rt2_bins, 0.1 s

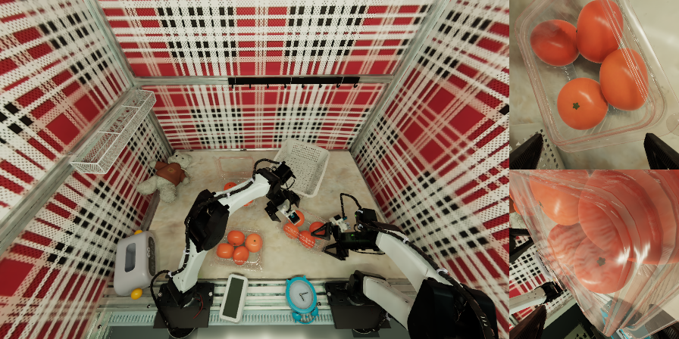R 159 -200 90, 14 77 -62, -38 -53 -76, 94. L 279 -88 104, -18 -48 -86, -50 80 -35, 94. Camera -51 54 796, 64 0 -77, -1 -100 0

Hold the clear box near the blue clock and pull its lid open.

0 129 128 128 127 129 139 0 126 130 127 131 130 139 0
